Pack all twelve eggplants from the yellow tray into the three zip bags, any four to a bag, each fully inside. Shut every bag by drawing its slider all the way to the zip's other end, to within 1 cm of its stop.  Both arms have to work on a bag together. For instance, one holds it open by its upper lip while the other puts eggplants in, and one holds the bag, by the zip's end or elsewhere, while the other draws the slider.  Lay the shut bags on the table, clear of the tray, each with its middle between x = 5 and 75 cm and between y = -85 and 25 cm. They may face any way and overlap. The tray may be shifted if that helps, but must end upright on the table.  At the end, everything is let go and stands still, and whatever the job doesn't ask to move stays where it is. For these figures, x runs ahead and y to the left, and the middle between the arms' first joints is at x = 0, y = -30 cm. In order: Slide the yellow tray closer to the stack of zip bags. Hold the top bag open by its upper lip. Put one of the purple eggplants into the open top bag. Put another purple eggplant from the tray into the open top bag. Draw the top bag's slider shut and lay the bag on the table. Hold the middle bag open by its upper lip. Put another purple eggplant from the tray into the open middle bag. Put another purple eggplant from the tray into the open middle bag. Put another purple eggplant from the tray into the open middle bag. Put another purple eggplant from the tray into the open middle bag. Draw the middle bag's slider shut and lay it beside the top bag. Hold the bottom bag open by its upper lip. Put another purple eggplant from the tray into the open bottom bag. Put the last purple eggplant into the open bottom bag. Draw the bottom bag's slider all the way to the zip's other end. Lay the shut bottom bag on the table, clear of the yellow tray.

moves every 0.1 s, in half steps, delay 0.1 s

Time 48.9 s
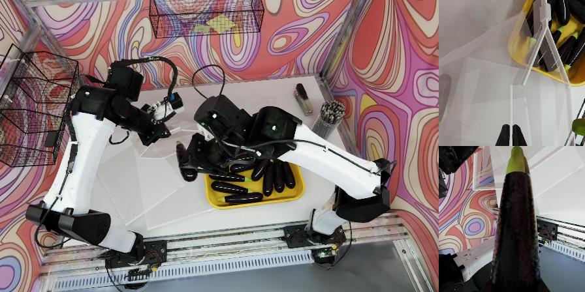C560 R474634310429570500570571498032 L458646344542588523551498414001

R467556561507502507490
R465536573509500511490
R467530579509500511490
R471530560509498507490
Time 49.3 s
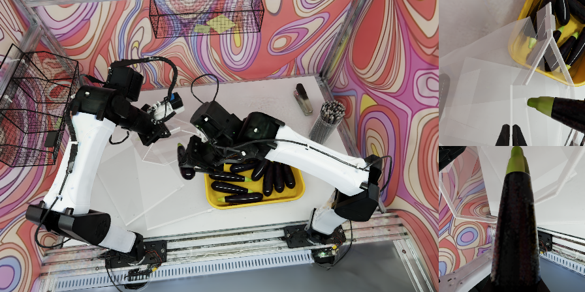C560 R472644317430571501571570495032 L458646344542588523551498414001

R473532552508496503490
R478524550508498503490
R477520552508498505490
R481516555508500505490
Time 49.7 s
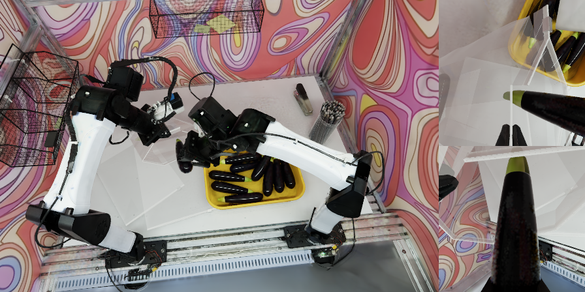C560 R469649323430571500571570495032 L458646344542588523551498414001

R482510549510498505490
R482506541510498505490
R483502539510498505490
R483498539510498505490
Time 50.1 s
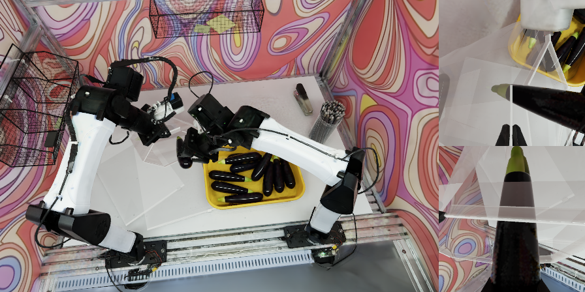C560 R468652327431572500572569494032 L458646344542588523551498414001

R484498541509500507490
R485500539510500505490
R487500533510500505490
R487500529508498505490
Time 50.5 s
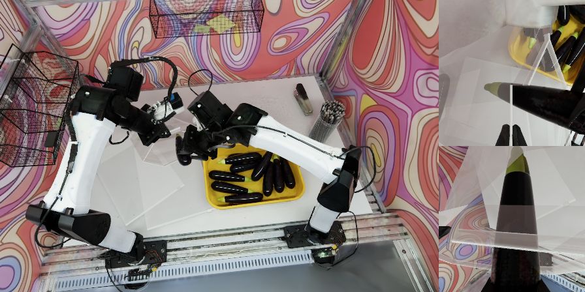C560 R468652330430572501572570494032 L458646344542588523551498414001

R488496525508498505490
R488494525510498505490
R490494523510500505490
R490496523510500505490
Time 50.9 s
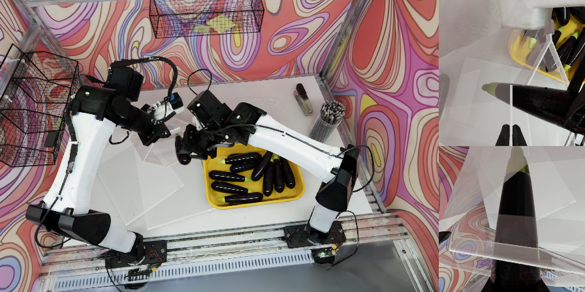C560 R467652331430571500571570494032 L458646344542588523551498414001

R492498521508500503490
R493498515506500503490
R495498510
R500498504
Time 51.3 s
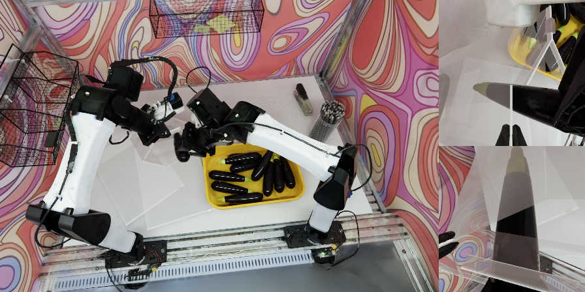C560 R466652333429570502570571497032 L458646344542588523551498414001

hold
hold
hold
hold
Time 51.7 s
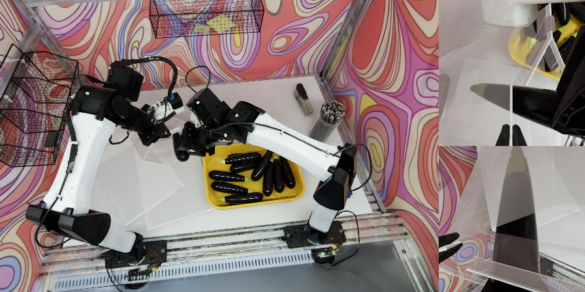C560 R466652333429570502570572497032 L458646344542588523551498414001

R502500500500502500516
R502500498500502500516
R502500498498500500510
R502500496
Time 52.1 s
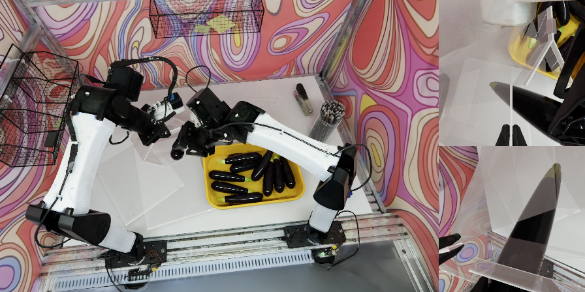C560 R466652334428570503570572498046 L458646344542588523551498414001

R502500496
R504502496
R524488482500498496500
R543474466501496494500
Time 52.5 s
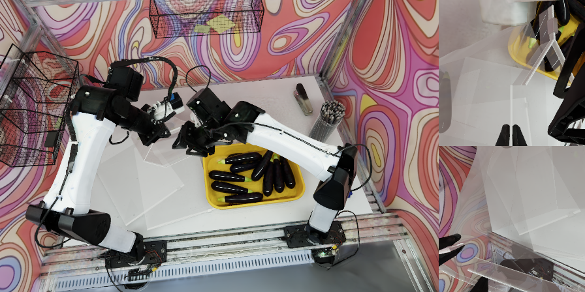C560 R466652334428570503570572498046 L458646344542588523551498414001

R562466455510488495500
R572458454520478496500
R573482464531470495500
R566508476535464493500
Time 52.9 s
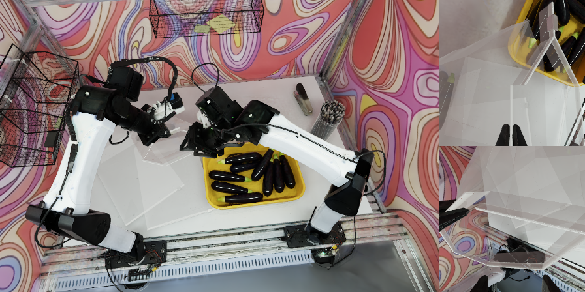C560 R473646329428570503570571505046 L458646344542588523551498414001

R562540485537462487500
R559548493537462487500
R554546497537460489500
R552540499539460491500
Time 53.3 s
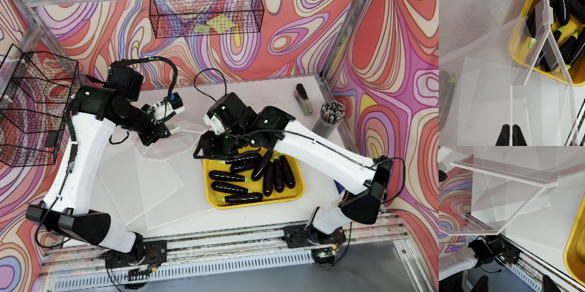C560 R483652327432573502571565527046 L458646344542588523551498414001

R548536500541458494500
R546538500543456496500
R546540502543456496500
R546542504543456494500
